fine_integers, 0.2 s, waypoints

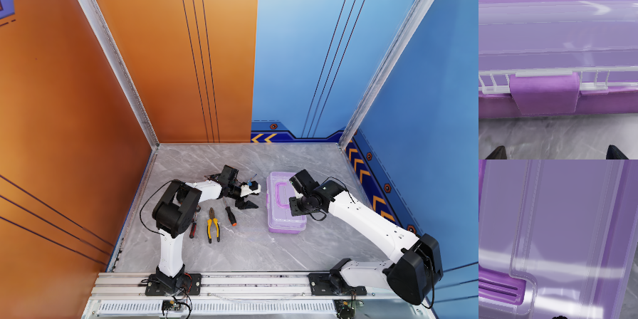R 244 -176 144, 30 5 -95, 12 -99 -1, 0. L 321 -16 75, -8 -87 -49, -99 10 -2, 64. Camera -126 57 880, 65 0 -76, 0 -100 0
24430,-17613,14407,-30689,-1871,-4805,0,32100,-1621,7453,14779,-16552,8838,6353

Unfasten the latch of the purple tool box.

23390,-17801,13007,-30869,-2087,-3620,0,32100,-1621,6453,15086,-16603,8683,6406
